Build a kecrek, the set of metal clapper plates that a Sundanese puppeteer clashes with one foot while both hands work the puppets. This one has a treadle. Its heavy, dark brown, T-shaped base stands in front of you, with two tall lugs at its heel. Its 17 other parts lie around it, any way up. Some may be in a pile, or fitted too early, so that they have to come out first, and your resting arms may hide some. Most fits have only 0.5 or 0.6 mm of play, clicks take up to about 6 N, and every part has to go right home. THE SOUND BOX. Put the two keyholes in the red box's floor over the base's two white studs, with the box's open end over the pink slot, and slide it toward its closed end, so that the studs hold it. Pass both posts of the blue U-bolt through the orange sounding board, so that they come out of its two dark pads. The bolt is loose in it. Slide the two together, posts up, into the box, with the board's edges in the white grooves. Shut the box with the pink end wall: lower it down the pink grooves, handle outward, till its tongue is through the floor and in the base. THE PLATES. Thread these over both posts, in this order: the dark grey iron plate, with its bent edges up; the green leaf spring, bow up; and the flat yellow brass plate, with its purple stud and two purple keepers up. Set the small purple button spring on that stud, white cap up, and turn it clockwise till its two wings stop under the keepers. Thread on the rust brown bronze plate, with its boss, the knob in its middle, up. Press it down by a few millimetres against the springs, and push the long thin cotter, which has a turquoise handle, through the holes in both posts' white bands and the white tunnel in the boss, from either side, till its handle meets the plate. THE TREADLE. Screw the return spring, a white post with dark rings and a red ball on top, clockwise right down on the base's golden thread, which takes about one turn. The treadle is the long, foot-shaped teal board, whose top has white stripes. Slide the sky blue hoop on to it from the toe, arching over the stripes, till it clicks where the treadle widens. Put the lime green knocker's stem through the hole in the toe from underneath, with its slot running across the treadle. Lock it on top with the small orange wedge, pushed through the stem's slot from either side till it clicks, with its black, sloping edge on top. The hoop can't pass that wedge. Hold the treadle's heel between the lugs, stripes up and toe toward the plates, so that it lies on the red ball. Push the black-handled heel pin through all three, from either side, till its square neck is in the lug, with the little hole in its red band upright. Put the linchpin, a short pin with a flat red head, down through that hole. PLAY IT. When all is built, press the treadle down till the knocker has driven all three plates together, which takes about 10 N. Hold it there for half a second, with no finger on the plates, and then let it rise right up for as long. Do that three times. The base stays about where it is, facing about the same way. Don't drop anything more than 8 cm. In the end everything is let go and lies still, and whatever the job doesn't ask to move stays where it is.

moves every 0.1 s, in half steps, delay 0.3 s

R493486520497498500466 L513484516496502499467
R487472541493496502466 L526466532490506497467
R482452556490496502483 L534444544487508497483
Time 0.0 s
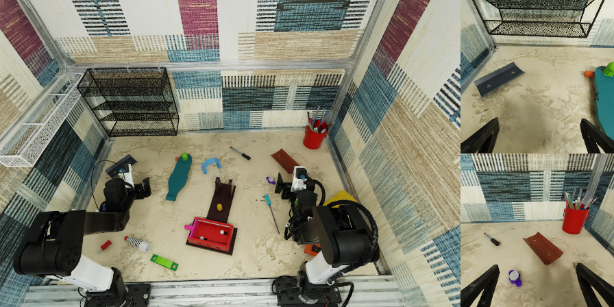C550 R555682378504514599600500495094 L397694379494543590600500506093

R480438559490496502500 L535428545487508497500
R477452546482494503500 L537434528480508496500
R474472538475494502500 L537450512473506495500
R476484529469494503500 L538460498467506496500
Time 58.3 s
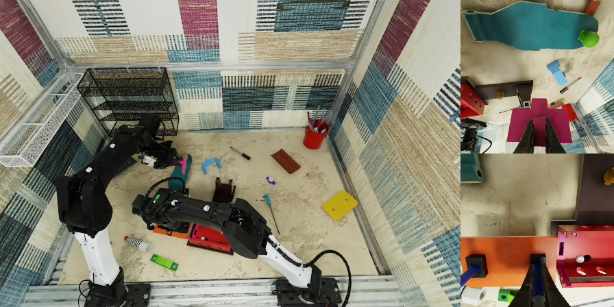C550 R452700332509597521598496478009 L447675384549585522504473596012

hold
hold
hold
R501502498
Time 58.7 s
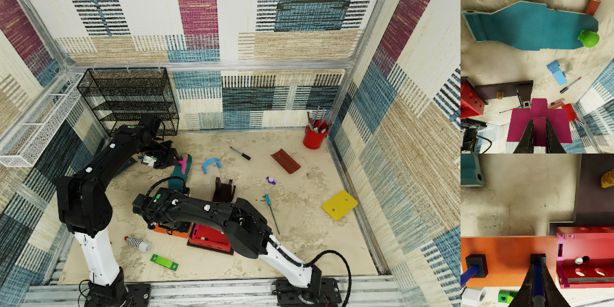C550 R452699333509597522597496478009 L447675384549585522504473596012

R503502500502500501491
R506502499
R508500499
R506498499
R506496499
R508498499
R508498499
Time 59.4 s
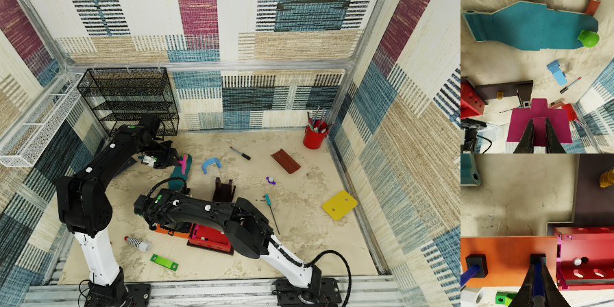C550 R453700333510597522597495478009 L447675384549585522504473596012

R511500499
R508500499
R508500499
R508500499
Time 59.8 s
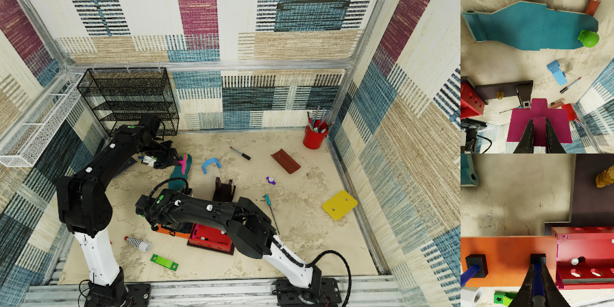C550 R454700333509597523597496478009 L447675384549585522504473596012

R510500498
R510500498
R507500498
hold
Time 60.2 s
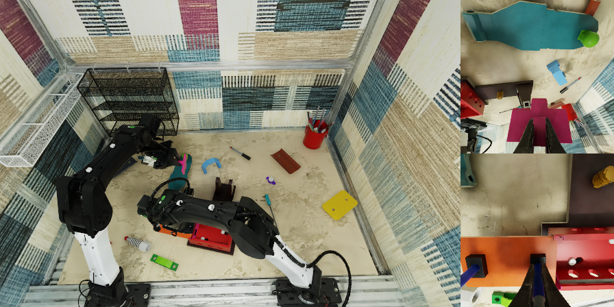C550 R456700332509597523597496478009 L447675384549585522504473596012

hold
hold
hold
R507498498
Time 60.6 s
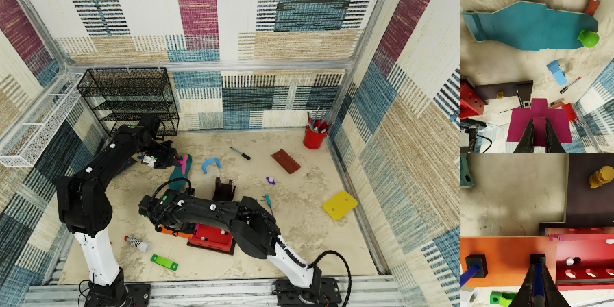C550 R457700332509597523597497478009 L447675384549585522504473596012

R510498498
R511498496
R510498498
R511498496
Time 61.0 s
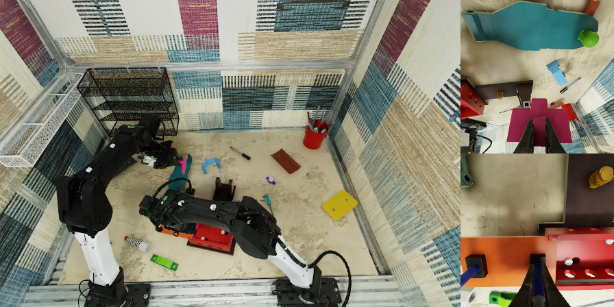C550 R457700332509597523597496478009 L447675384549585522504473596012

R512496495
R514496496
R514498496
R517498496
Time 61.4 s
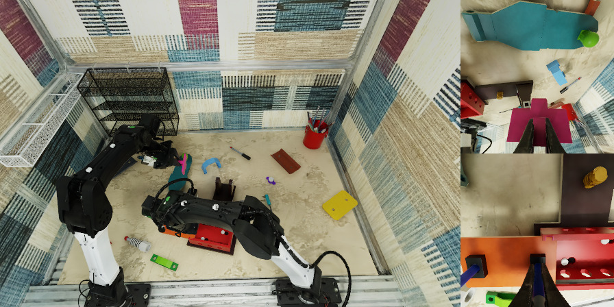C550 R459699332509597523597496478009 L447675384549585522504473596012

R517498496
R517498496
R515498494
R515498494
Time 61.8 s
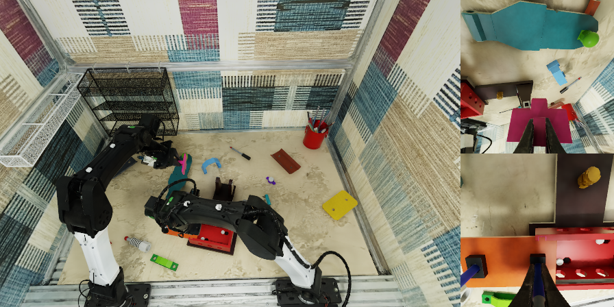C550 R461699331509597523597497478009 L447675384549585522504473596012

R515498494
R517498496
R517498496
R518498494
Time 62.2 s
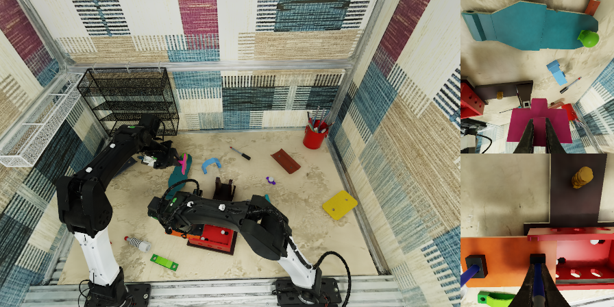C550 R464699331508597523597497478009 L447675384549585522504473596012

R517498496
R511498496
R507498498
R504498498
